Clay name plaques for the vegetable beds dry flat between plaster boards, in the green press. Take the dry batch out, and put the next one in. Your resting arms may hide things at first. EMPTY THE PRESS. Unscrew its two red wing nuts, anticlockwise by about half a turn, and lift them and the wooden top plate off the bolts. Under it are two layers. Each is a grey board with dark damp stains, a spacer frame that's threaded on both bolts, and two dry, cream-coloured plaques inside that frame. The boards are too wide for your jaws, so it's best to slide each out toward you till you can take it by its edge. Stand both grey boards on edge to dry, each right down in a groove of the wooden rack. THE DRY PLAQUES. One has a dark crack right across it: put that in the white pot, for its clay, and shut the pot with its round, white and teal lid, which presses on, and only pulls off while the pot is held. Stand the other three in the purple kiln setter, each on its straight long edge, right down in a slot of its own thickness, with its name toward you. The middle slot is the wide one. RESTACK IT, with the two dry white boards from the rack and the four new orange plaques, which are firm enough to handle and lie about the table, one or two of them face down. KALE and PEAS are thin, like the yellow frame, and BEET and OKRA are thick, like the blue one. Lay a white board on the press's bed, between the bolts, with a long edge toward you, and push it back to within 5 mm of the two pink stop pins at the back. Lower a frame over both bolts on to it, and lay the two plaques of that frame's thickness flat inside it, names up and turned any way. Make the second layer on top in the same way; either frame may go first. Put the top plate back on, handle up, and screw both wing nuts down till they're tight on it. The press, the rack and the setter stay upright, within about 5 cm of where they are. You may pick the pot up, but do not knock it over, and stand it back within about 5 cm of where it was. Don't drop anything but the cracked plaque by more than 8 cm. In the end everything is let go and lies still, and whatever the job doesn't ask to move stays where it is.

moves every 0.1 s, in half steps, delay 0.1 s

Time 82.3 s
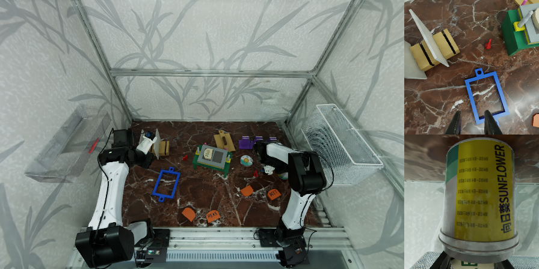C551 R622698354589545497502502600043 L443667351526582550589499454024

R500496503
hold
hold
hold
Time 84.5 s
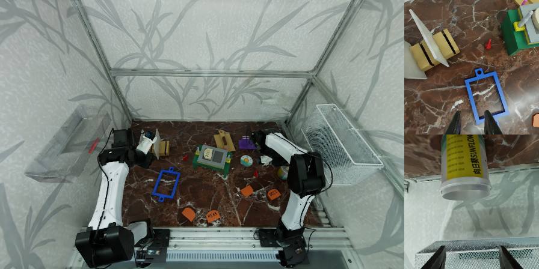C551 R612683358582557497512489599056 L443667351526582550589499454024

R375542541532546572500
R367572547527548581500
R363606560523552585500
R361622571522554589500
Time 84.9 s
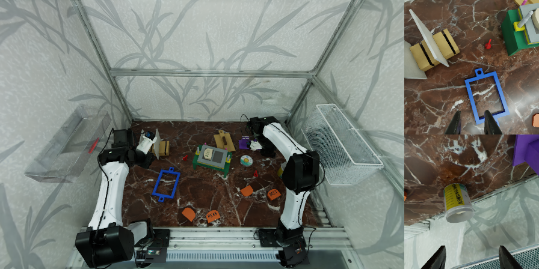C551 R596683366558581499537474589056 L443667351526582550589499454024

R371628569522552587500
R381626560519550584500
R403608542512542570500
R424598528506536559500
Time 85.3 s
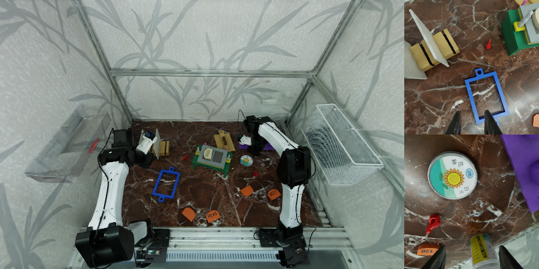C551 R580698374524597499564485575056 L443667351526582550589499454024

R446582519501526544500
R459568509498518533500
R471550509498512523500
R479540508499508516500
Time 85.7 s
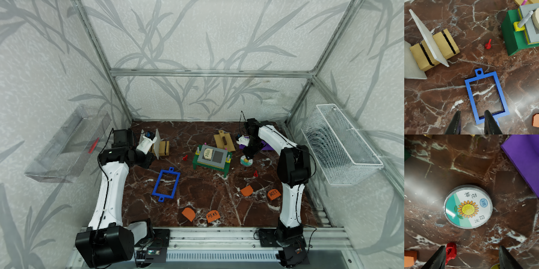C551 R574706375507600499574496567056 L443667351526582550589499454024

R485534505498506511500
R488532505496504510500
R489530503498502509500
R492530503496502507500
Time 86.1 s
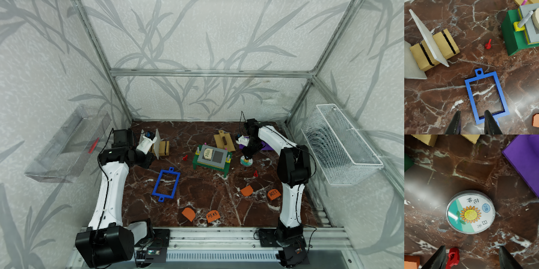C551 R572707376504600500576497565056 L443667351526582550589499454024

R493528502496502507500
R496520502
R497510500
hold
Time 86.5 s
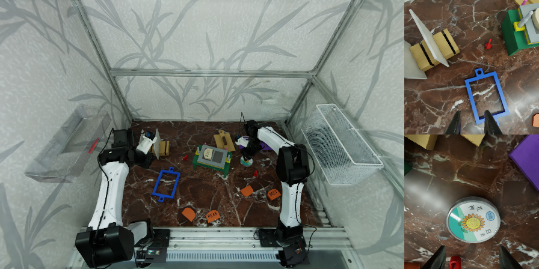C551 R572710376501600498577501564056 L443667351526582550589499454024

hold
hold
hold
R499508501499502499538
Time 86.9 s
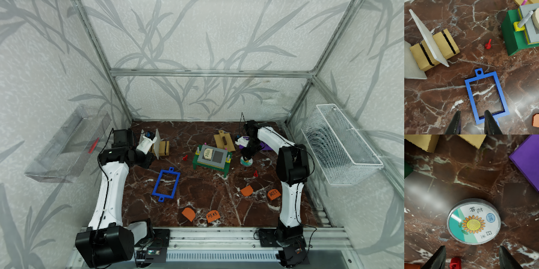C551 R571711376500600498577501564056 L443667351526582550589499454024

R496518507499502499538
R496528507500502500521
R496532507
R497530506
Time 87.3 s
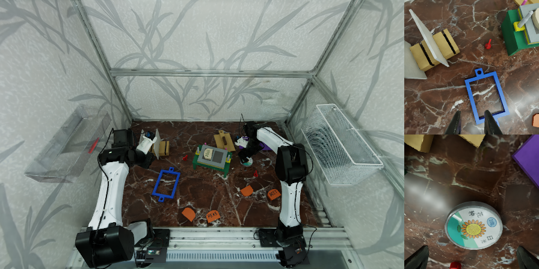C551 R571713376500600497577502563093 L443667351526582550589499454024

R497528506
R496526507
R497524506
R497522506
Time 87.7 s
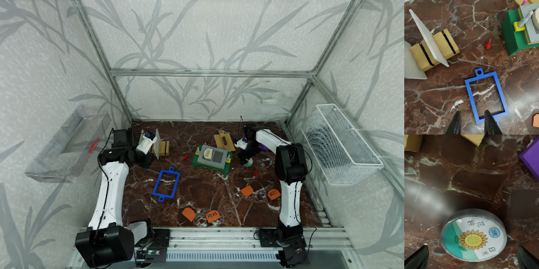C551 R571717377500600497577501563093 L443667351526582550589499454024

R497522503
R497522503
R497518503
R497512503
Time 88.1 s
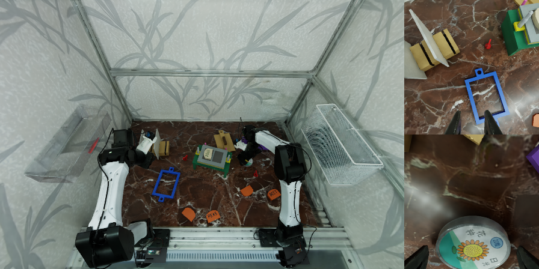C551 R571720377500600498577501563093 L443667351526582550589499454024

R497506503
R499502501
hold
hold
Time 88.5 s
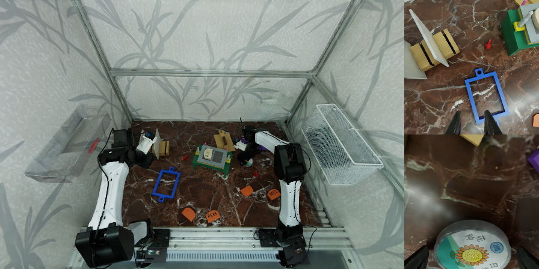C551 R571721377500600498577501563093 L443667351526582550589499454024

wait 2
R500502500499500499460
R499502501499500499460
R499500501500500500460
R499500501501500499460
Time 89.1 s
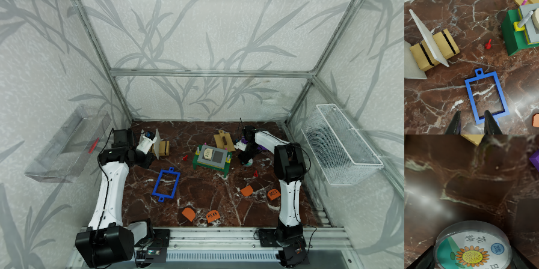C551 R571722377500600498578501563076 L443667351526582550589499454024

R499500501501500499460
R501498496497500497490
R504498490494500497490
R506480481490500496490
R507462474487498496490
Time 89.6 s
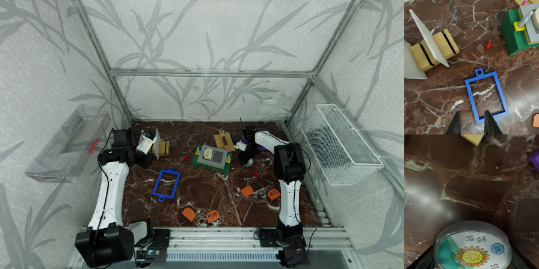C551 R571721377500600497578501563076 L443667351526582550589499454024

R508426467484494497490
R508394467486492498490
R506358476493488499490
R505332480499484499490
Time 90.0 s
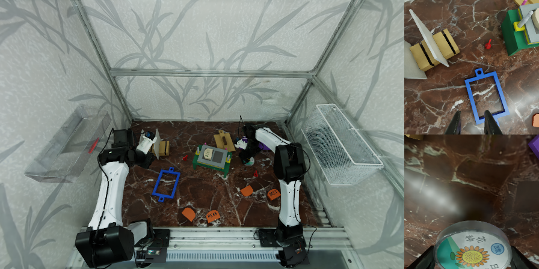C551 R572714375501600491577505563076 L443667351526582550589499454024

R501326499511480502490
R502330513521478503490
R510336498529476504490
R516338485533474502490
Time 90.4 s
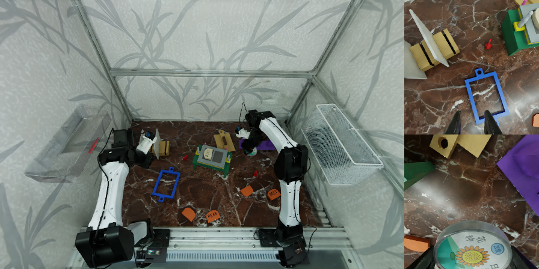C551 R571692379500600498572501569076 L443667351526582550589499454024

R528350469534474501490
R539356471535474499490
R553392467527474497490
R562430464517474493490
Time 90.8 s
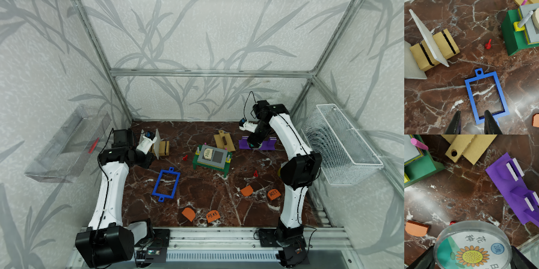C551 R573673377497599513564492576076 L443667351526582550589499454024

R574478456500470492490
R582510450488468489490
R597536452484468491490
R607546456484468491490
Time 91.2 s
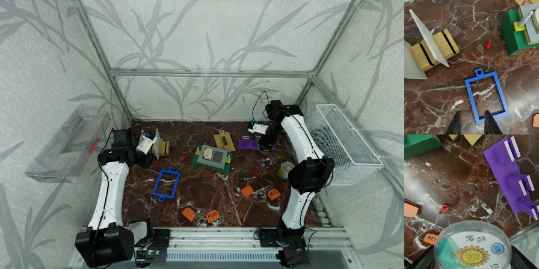C551 R585673372499600509556493583076 L443667351526582550589499454024

R607546462493466493490
R603540472503464494490
R601536462508466497490
R602532455511468497490
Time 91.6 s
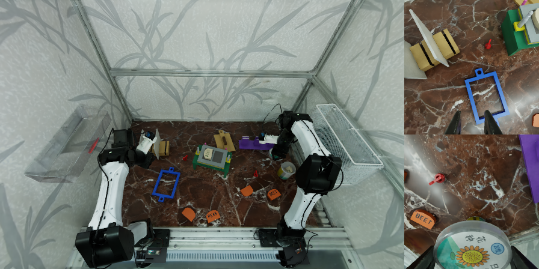C551 R602686364500600496547504588076 L443667351526582550589499454024

R592522454511474497490
R577516462511478497490
R554506476511482497490
R537500480508486497490
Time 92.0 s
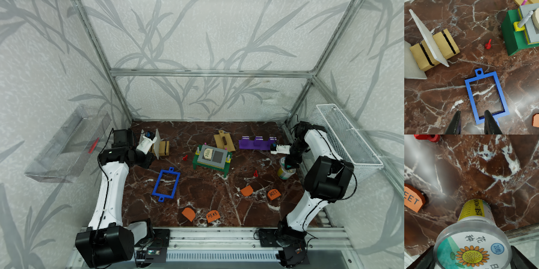C551 R617694356499600494540505591076 L443667351526582550589499454024

R521488489510488495490
R509480492510492495490
R504476496508494497490
R503474494508496497490
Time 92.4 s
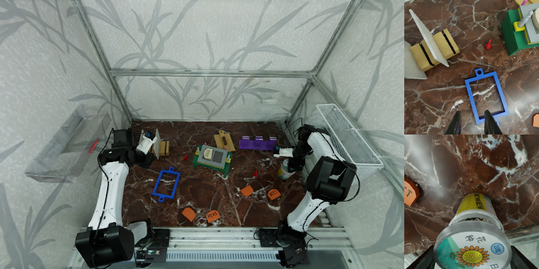C551 R620696355499600495537505593076 L443667351526582550589499454024

R503476494507496495490
R503476494505496497490
R503480494505498497490
R503488494
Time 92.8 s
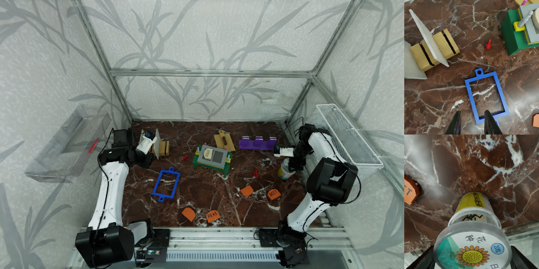C551 R620694355500600498536502593076 L443667351526582550589499454024

R503498494
R501502496
R501504496
R500502497
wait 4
R504516501
R509532505
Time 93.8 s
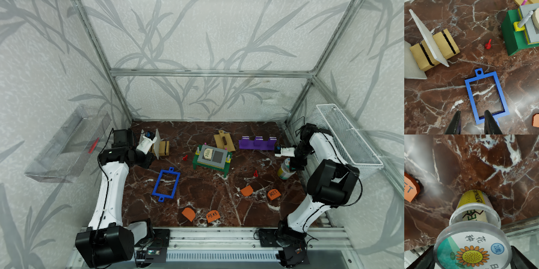C551 R621693354501600499535501594076 L443667351526582550589499454024

R507542507
R506546511
R503544511500498500490
R503544511499498501490
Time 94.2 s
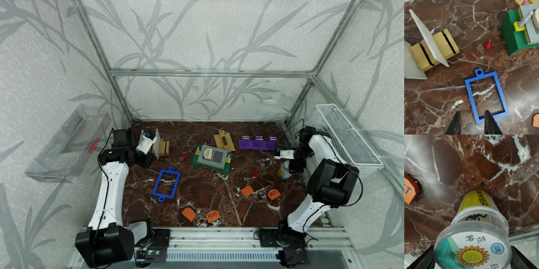C551 R621697353500600497536502593076 L443667351526582550589499454024

R502546504493498502490
R498552496489498503490
R495556485485498505490
R490562478481498507490
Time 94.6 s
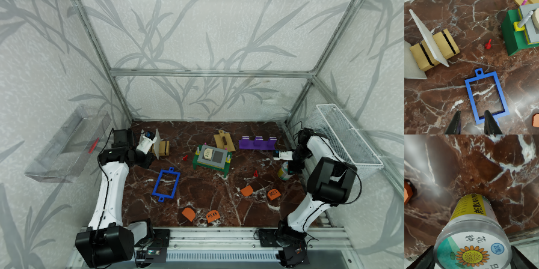C551 R621701353501600497535502593076 L443667351526582550589499454024

R490568475479500508490
R488572471476500508490
R488572471476500508490
R490564472476500508490
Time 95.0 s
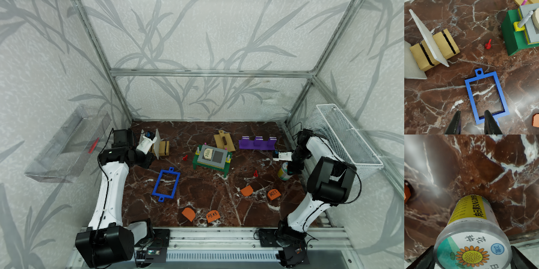C551 R621702353501600497535503594077 L443667351526582550589499454024

R490554478481500507490
R493544483486500506490
R495528493492500503490
R500512503499500501490
R502506507501500501490
R502500510503500500490
R502500510
R502500510
R502500510
R502500510
R502500510
R502500510
R502500510
R502500510
R500500508
R500500506
hold
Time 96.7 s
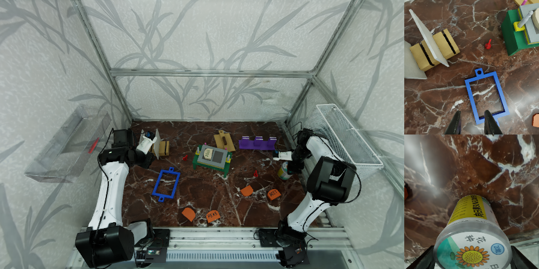C551 R622702354501600498535502594077 L443667351526582550589499454024

hold
hold
R497496495499500501518
R494492489495500503518
R492476485495500503517
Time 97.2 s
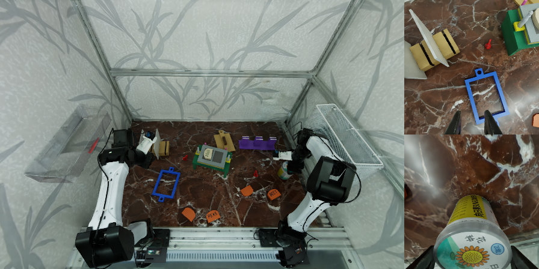C551 R622702355501600498535501594085 L443667351526582550589499454024

R492464479492500503500
R489452479493502505500
R488440481493502505500
R471434487496506507500
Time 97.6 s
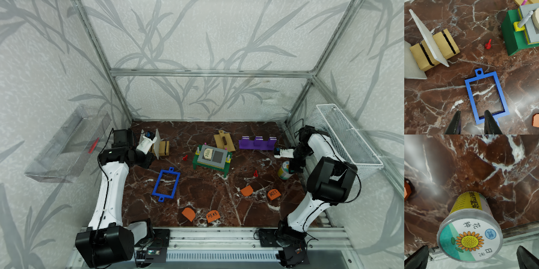C551 R622697355501600498535501594093 L443667351526582550589499454024

R451430491498508509500
R414428503499506510500
R382424515501502511500
R358422526504500514500
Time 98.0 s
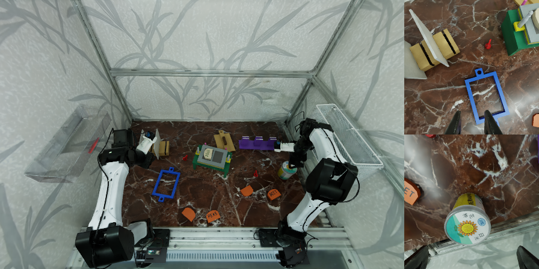C551 R617686359500600501537499593093 L443667351526582550589499454024

R353426529504502514500
R352442534504504517500
R352458539501506517500
R347474532500506518500
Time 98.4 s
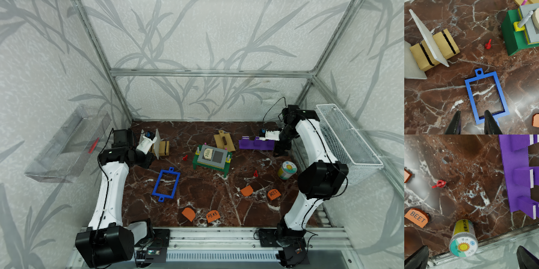C551 R594673368494599511532492594093 L443667351526582550589499454024

R344480527500504518500
R341490516498504520500
R339498514497502519500
R335516516495502520500
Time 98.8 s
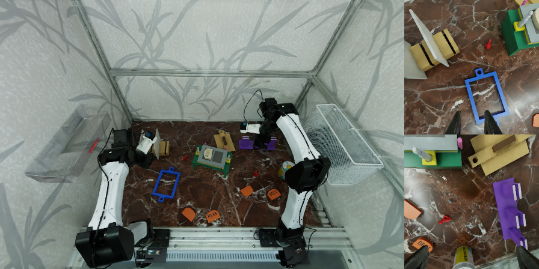C551 R569668375486598515530490595093 L443667351526582550589499454024

R331528521495502520500
R335542513495500520500
R336546509497500519500
R350550497495498517500
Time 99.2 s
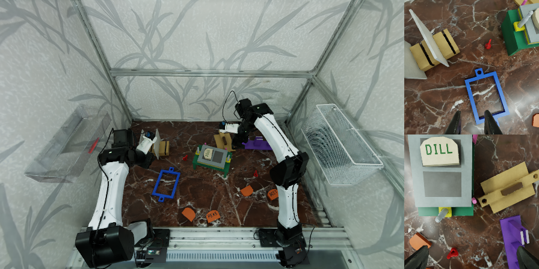C551 R542673377478597512527494596093 L443667351526582550589499454024

R357550492495498517500
R380546490495498514500
R400540491496500513500
R426528496496500510500
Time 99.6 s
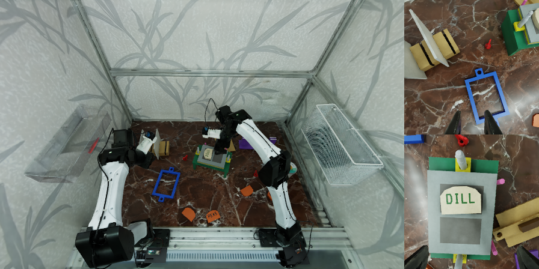C551 R522682375472596508524499597093 L443667351526582550589499454024

R446520497498500509500
R463512499499500507500
R477508496
R483506495
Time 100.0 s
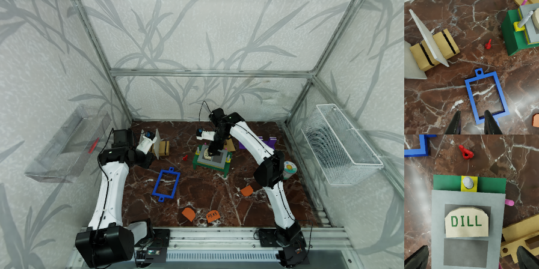C551 R516684375470595508524500597093 L443667351526582550589499454024

R486508495
R487508494
R485508492
R488508492
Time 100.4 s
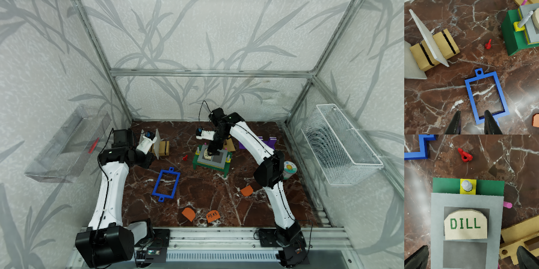C551 R515684375469595508524500597093 L443667351526582550589499454024

R493508493
R497506497
hold
hold
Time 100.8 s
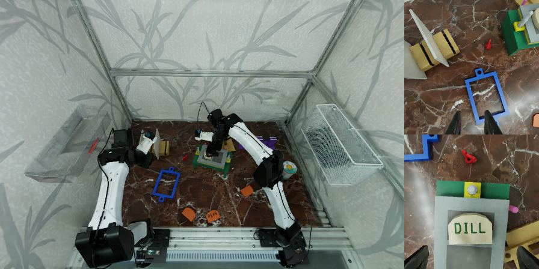C551 R513685374468595507524501597093 L443667351526582550589499454024

hold
R500512500500498497486
R499522499500498497486
R497528497500496497492
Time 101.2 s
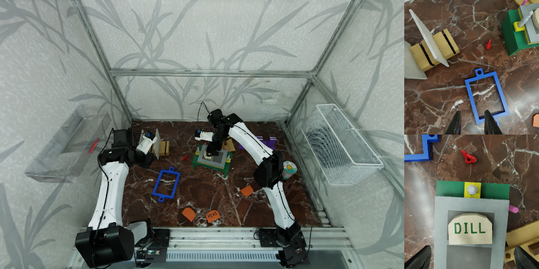C551 R513686374468595507524501597084 L443667351526582550589499454024

R497528495
R494514497503494500500
R494508500504494501500
R494500500506494503500
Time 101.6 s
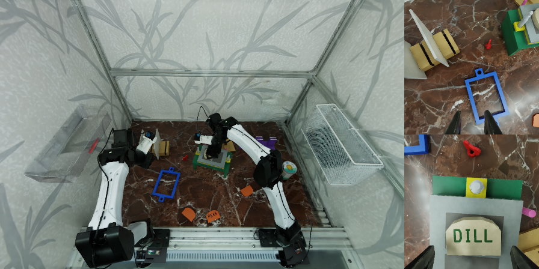C551 R513692373470595504523503597080 L443667351526582550589499454024

R496504499504492501500
R496498499504492501500
R496488499506494503500
R496488499506494503500
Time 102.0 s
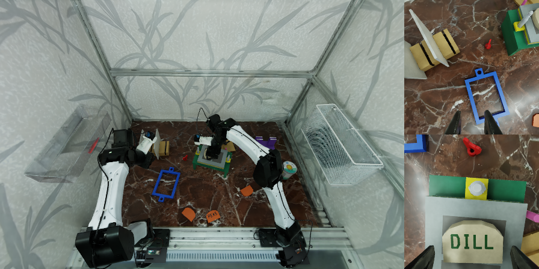C551 R513694374470595504522503598080 L443667351526582550589499454024

R497488497504496501500
R497484497504496501500
R497482497504496501500
R500482497
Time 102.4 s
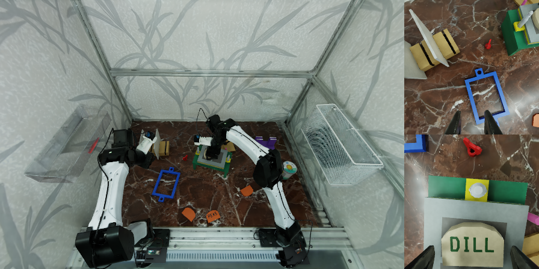C551 R513695374470595504521503598080 L443667351526582550589499454024

R501484499
R501484499
R503484500
R503486500
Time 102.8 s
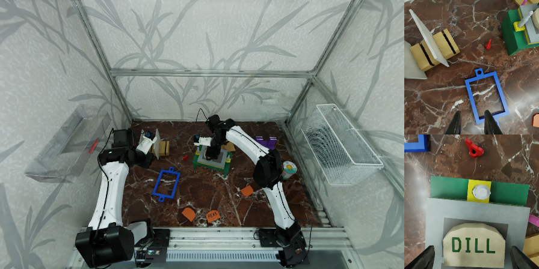C551 R512694373470595504520502598080 L443667351526582550589499454024

R500490500
hold
hold
hold
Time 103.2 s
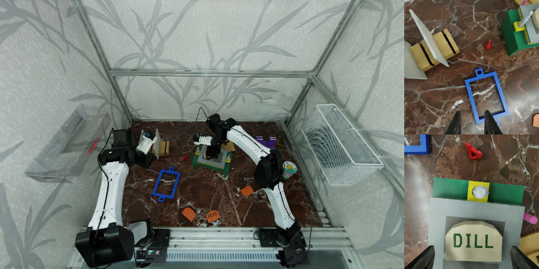C551 R512692373469595505519501598080 L443667351526582550589499454024

R501498501
R501494501500502500500
R501502501
R502508504
R500514503
R501520501
R501520501
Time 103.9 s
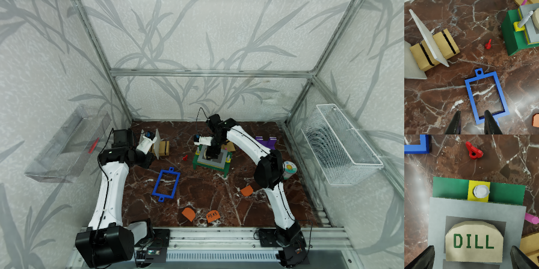C551 R512693373469595505519501598080 L443667351526582550589499454024

R500512503
R502504504
hold
hold
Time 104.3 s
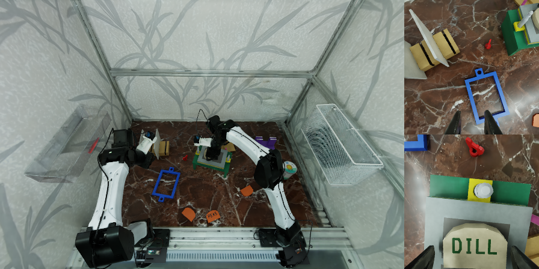C551 R512695373469595505519502598080 L443667351526582550589499454024

hold
hold
R501504501
hold
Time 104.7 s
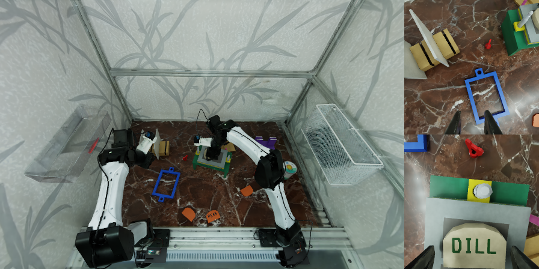C551 R512695373469595505519501598080 L443667351526582550589499454024

hold
hold
R501502501500502500460
R501502501500502500460
R500500500500500500460
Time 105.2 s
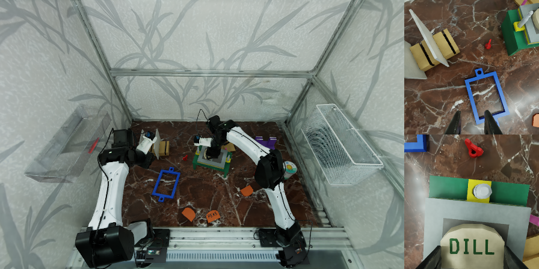C551 R512695373469595505520501598063 L443667351526582550589499454024

R500500500500500500460
R500500500500500500460
R505500494497500497490
R511498485494500495490
R515480481491500495490
R517462475488502492490
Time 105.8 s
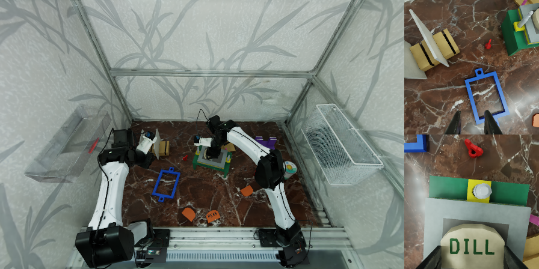C551 R513695373469595505520501598063 L443667351526582550589499454024

R512442489496508496490
R500434508500514500490
R516450503501532499490
R531462495497548497490
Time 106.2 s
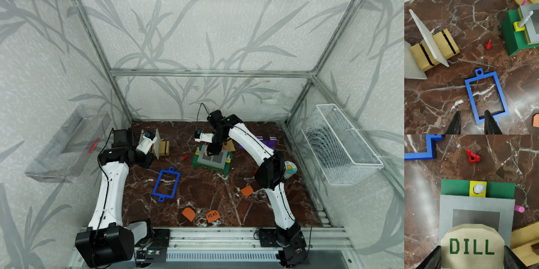C551 R513683373468594508524500597063 L443667351526582550589499454024

R573482458491572492490
R600466434493590493490
R624454410498604493490
R630448409505614494490
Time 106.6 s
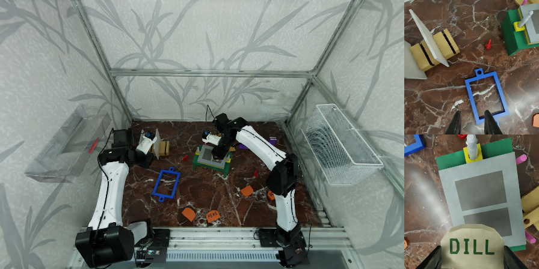C551 R525681362478597509554505584063 L443667351526582550589499454024

R626466425508614497490
R623484438507614495490
R603494475510604498490
R592494502511596499490
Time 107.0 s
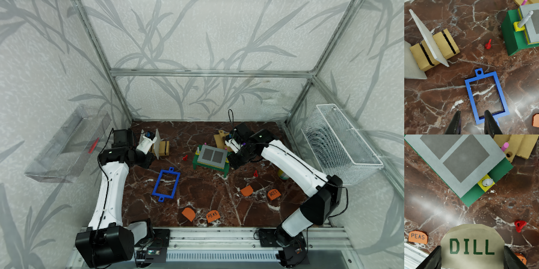C551 R544674345487597521589502546063 L443667351526582550589499454024

R572496543514584502490
R555502568516572503490
R536522589520558505490
R522542598522550506490
